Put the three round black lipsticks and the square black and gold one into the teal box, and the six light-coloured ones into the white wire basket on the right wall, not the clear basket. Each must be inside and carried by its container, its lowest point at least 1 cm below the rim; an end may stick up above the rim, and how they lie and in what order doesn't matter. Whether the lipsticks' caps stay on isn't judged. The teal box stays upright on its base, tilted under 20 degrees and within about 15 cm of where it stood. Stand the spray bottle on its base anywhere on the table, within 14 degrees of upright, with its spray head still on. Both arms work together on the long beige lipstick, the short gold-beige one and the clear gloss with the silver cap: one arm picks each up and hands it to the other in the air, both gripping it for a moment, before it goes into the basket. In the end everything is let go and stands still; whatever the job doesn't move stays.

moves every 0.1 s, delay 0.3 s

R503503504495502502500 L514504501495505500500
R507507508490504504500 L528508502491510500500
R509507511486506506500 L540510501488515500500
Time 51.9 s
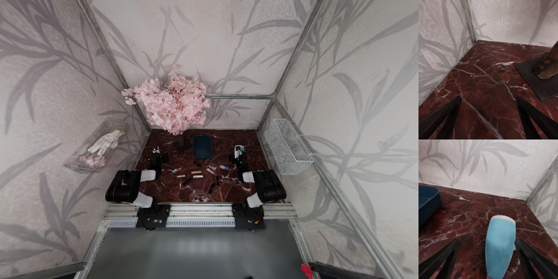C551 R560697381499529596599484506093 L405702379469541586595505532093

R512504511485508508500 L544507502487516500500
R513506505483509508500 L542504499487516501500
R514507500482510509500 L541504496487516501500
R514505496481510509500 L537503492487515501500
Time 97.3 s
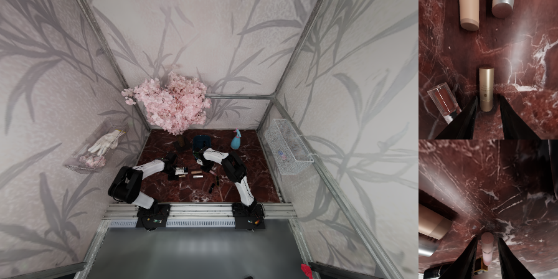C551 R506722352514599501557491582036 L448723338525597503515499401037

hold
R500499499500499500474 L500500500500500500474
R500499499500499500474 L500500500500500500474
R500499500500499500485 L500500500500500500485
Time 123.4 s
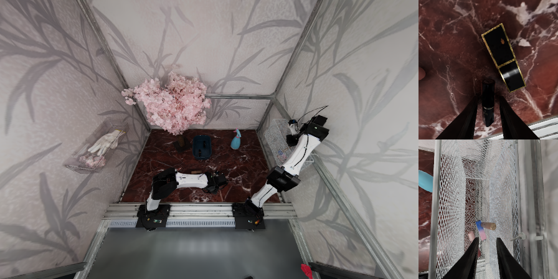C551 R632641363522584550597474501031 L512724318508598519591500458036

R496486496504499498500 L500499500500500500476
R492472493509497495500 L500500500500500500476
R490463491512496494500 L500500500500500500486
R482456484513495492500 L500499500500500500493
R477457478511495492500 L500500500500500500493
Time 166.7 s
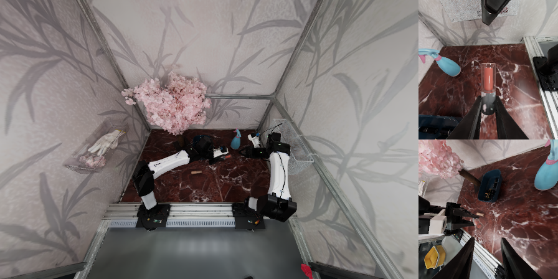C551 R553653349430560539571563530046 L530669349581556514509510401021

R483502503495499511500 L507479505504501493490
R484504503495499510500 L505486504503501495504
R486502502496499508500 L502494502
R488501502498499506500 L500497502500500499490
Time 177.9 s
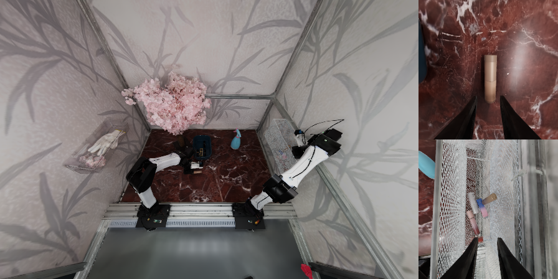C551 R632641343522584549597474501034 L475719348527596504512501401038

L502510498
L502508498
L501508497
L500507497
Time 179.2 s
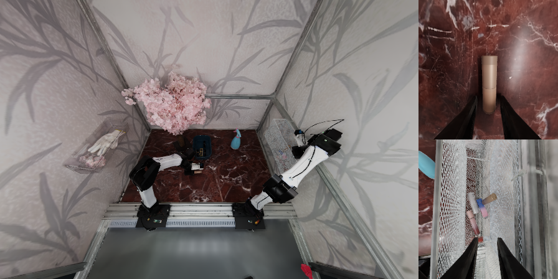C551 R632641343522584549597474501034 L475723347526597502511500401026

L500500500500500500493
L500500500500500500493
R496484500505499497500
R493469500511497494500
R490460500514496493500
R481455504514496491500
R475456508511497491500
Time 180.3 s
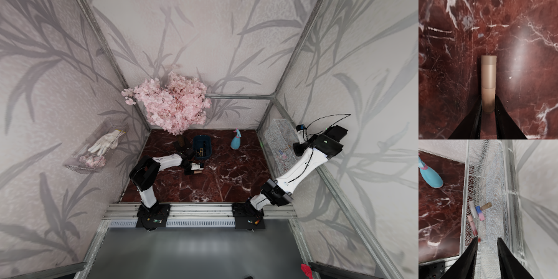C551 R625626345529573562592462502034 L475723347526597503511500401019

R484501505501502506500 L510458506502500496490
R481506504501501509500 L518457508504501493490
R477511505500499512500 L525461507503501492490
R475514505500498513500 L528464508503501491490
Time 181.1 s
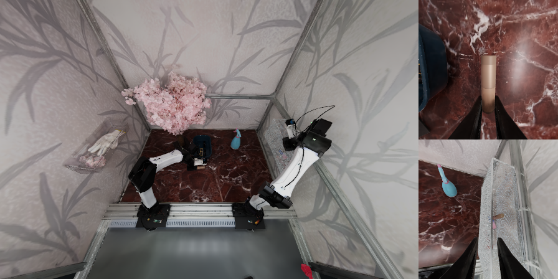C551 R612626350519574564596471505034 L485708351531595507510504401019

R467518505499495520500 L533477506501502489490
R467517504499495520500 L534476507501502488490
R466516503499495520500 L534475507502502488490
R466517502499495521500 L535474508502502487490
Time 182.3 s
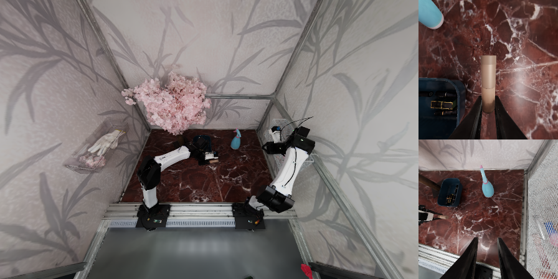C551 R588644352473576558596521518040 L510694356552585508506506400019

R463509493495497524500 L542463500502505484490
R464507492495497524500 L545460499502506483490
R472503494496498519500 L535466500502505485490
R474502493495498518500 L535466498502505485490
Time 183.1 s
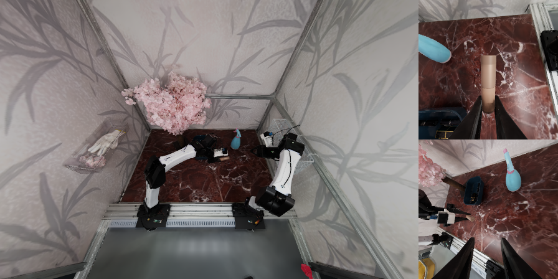C551 R573650350447568550584552519046 L529682354567574505500506400019

R474502494495499517500 L539457490502507483490
R472504496495499517500 L529466493501506486490
R472505498495499517500 L518475497501504490490
R477503499496500514500 L510481501501503493490
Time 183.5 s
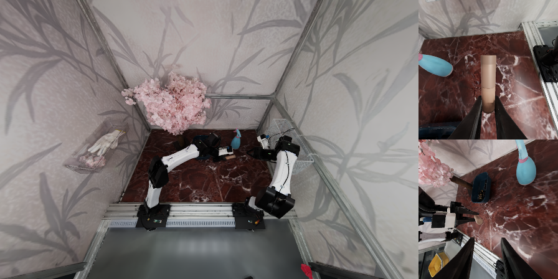C551 R566653348438563546576563517046 L539674352575566502496507400019

R481502501497500512500 L507483503502502494490
R483501503498501509500 L506483503502502494490
R483502502498500509500 L505484503502501494490
R485501502498500508500 L505486503502501495490
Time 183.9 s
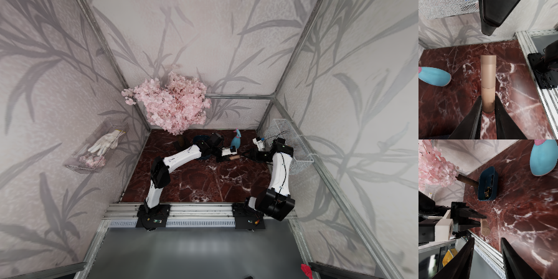C551 R560656347431559543569571514046 L542672350577564500494507400019

R490499502499501507500 L503489503501501496490
R490499502499500506500 L502492503501500497490
R490500502499500505500 L501496502
R488501502499500505500 L499501502
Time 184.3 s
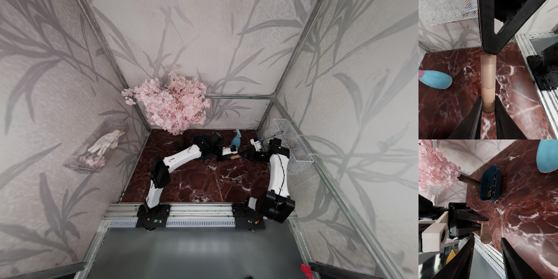C551 R556658348429557542567573513046 L544669350579561499493508401019

R488502502499500505500 L499502500
R491500502499500505500 L498503500
R494499501500500504500 L498503500
R496499501499500504500 L498503500
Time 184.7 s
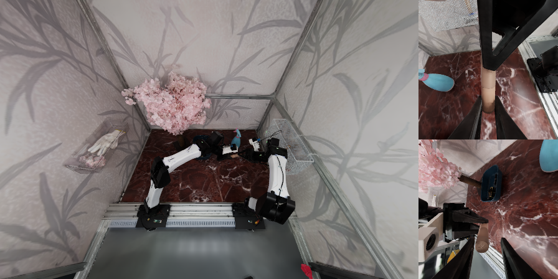C551 R554659349429556542566574513046 L544667351581559499493509401019

R496499499499500504500 L498503499
R495499498499499504500 L499503499
R495499498499499504500 L499503499
R495499498499499503500
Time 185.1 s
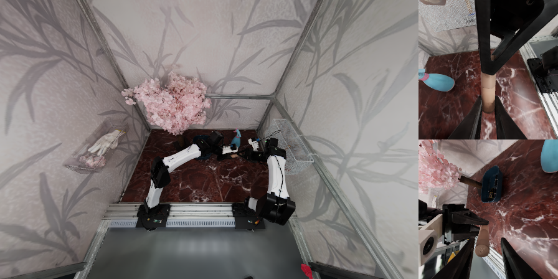C551 R554659350429555543566574513046 L544667351581559500493509401019

R497498498
R498499499
hold
hold
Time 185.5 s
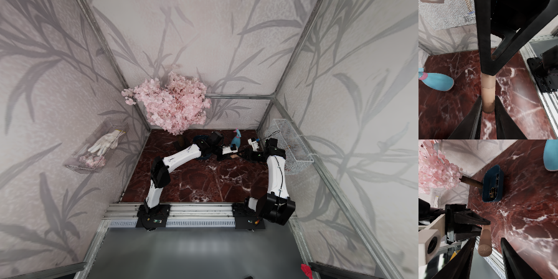C551 R553659349427554542564576513046 L544668351580559499493508401019

hold
hold
R500500499500500500466
R500500500500500500466
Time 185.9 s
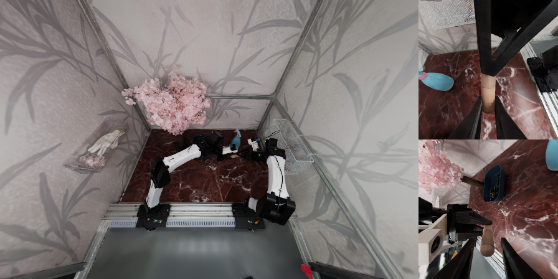C551 R552658349427553542563576513046 L544668351580559499493508401019

R500500500500500500482
R500500500500500500492
R500500500500500500492
R500500500500500500492
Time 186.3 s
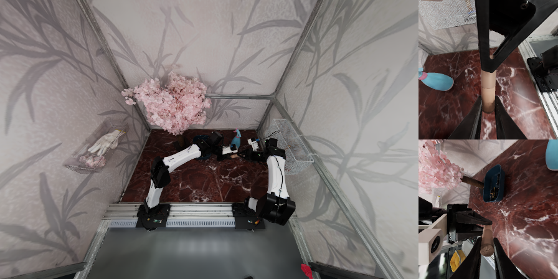C551 R552658349427553542563576513021 L544668351580559499493508401019

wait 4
L500499500500500500518
L500499500500500500518
L500499500500500500514
hold
hold
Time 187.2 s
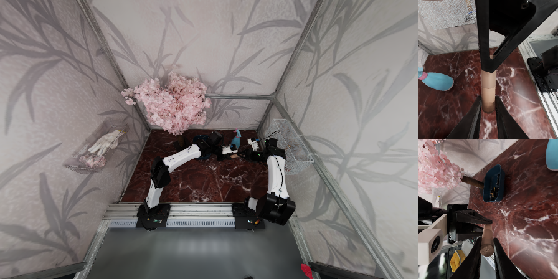C551 R552658349427553542563576513021 L544668351580559499493508401035

hold
R513493500501501496490
R525485500502501492490
R534481502505502484490
R537483505506503478490
R535490503505503474490
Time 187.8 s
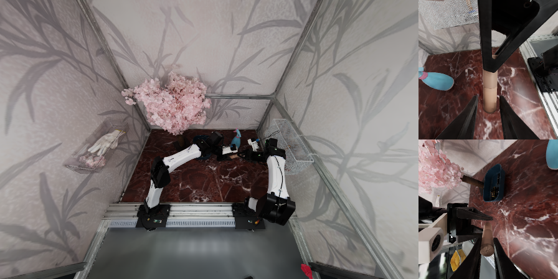C551 R554656349428554543564576513021 L544668351580560500493508401036

R536493504504504472490
R538493506504506471490
R540492508505508471490
R542488508505510471490
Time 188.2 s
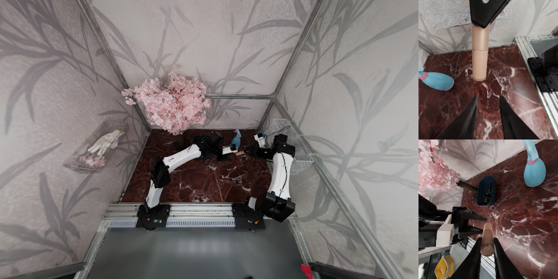C551 R564649350441563551578560517021 L544668351580560500493508401036

R544484508506511470490
R546476508508511469490
R547472507510511469490
R548468505511510469490
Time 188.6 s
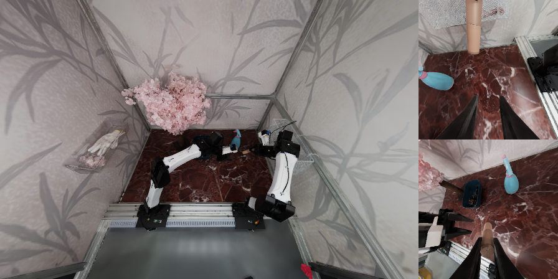C551 R572646351461572557591539513021 L544668351580560499493508401036

R548465504511509469490
R547461501511508468490
R545458500511506467490
R535470501507505475490
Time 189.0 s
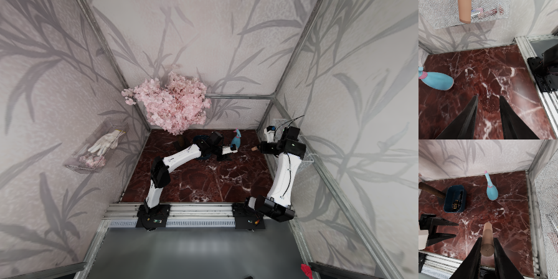C551 R583638352484574566599514508021 L544668351580560500493508401036

R535469499506503474490
R536467498506503473490
R540462496506502469490
R540461495505501468490
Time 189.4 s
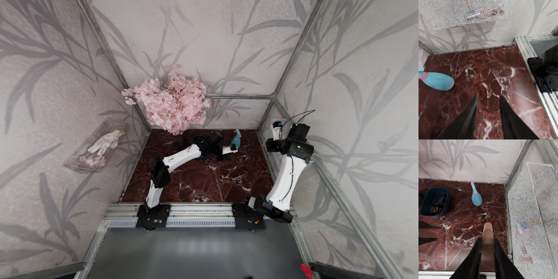C551 R591628351502569572599491505021 L544668351580560500493508401036

R542465496502500469490
R543469498500501470490
R543481502497502476490
R541491505495502482490
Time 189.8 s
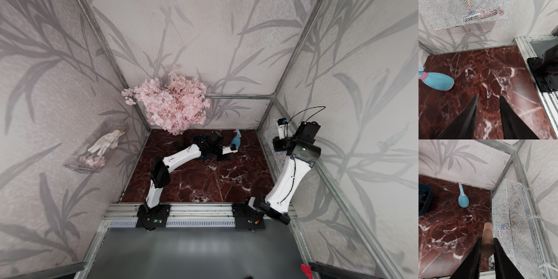C551 R600617349519561577594466504021 L544668351580559499493508401036

R540500509494503489490
R538506511494504494490
R534511511494505499490
R531513511495505502490
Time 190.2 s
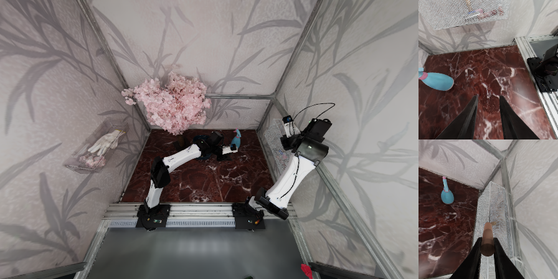C551 R610614349529559575587451505021 L544668351580559499493508401036

R529514510495505503490
R528516510496505504490
R527517510496505505490
R526518510496505506490
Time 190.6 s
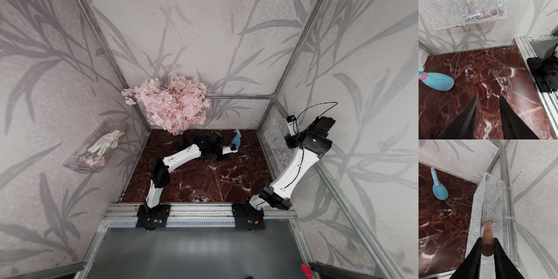C551 R618619353529565570589455505021 L544668351580559499493508401036

R525520510495505507490
R524521509495506507490
R522523508494507507490
R520522506494507506490
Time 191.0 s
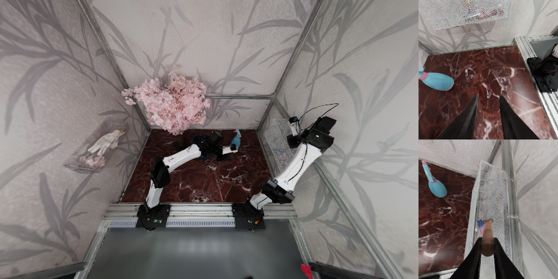C551 R624626356526572565592462506021 L544668351580559499493508401036

R517516504495506504490
R516514502495506502490
R515512501495506501490
R515513500495506501490
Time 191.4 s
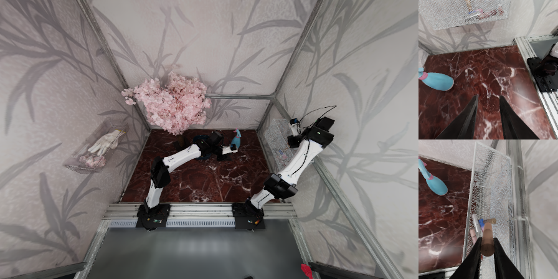C551 R627633358521578559595470505021 L544668351580559499493508401036

R515514501495506501490
R514511501495505500490
R513511500495505500490
R513512500494505500490
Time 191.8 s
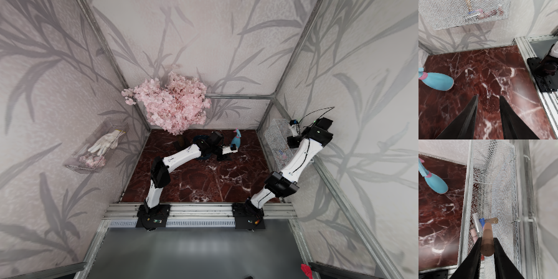C551 R628636358520580557596473504021 L544668351580559499493508401036

R513512500494505500490
R513513500494505500490
R512509500495505499490
R511506500497504498490
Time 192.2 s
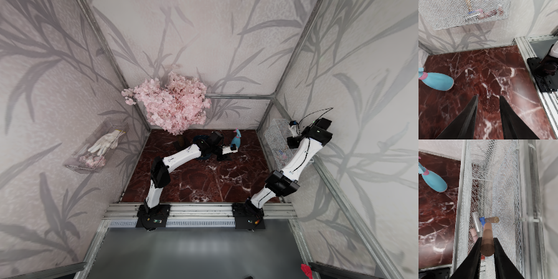C551 R629639358519582553597475504021 L544668351580559499493508401036

R510504500497504498490
R510504501498503498490
R510504501498503498490
R509504501498503498490
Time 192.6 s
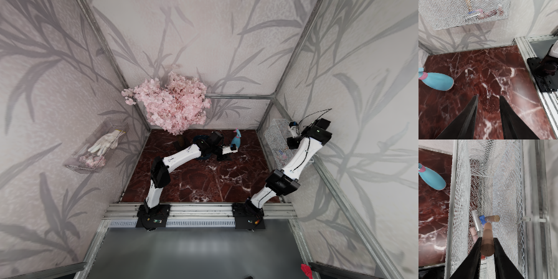C551 R630640358519584551597476503021 L544668351580559499493508401036

R509503502498503498490
R507502502
R505500502
R503497501
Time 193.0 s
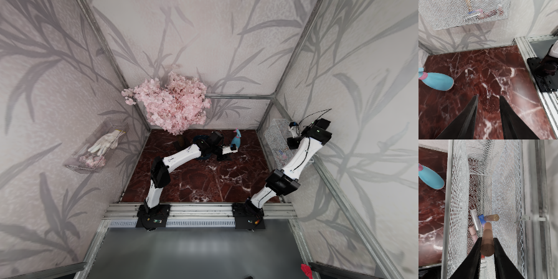C551 R631641357521585549597476501021 L544668351580559499493508401036

R501495501
R500496501
R500497500
R499498500
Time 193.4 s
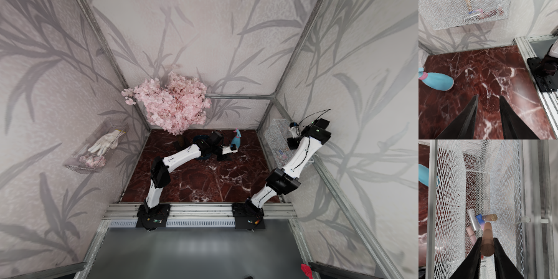C551 R632642358522585548597475500021 L544668351580559499493508401036

hold
hold
R499499500501499500514 L487491500
R499499500501499500513 L475483500
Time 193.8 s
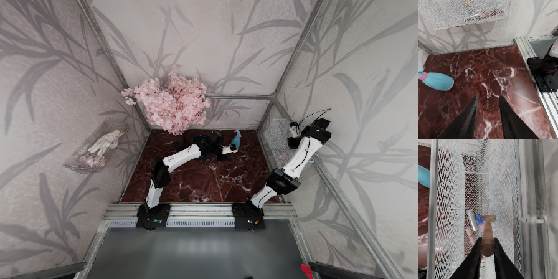C551 R632641358523585548597474500021 L544668351580559499493508401036

R499499500500499500510 L471480500
L463473499
R498500499 L460473496
R498501499 L467485494
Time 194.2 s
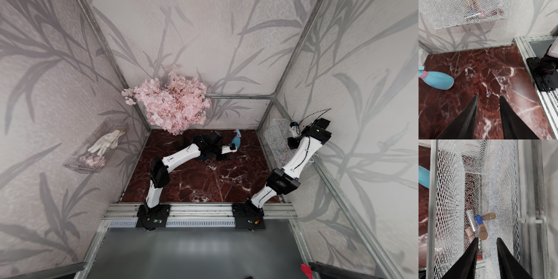C551 R633641358523584549597474500033 L540665352581559500494507400036

R495486498506497498500 L478496493499502503500
R493471497512496496500 L488506493499502503500
R487460496516494493500 L493511493498502504500
R485456495517494492500 L494510495499502503500
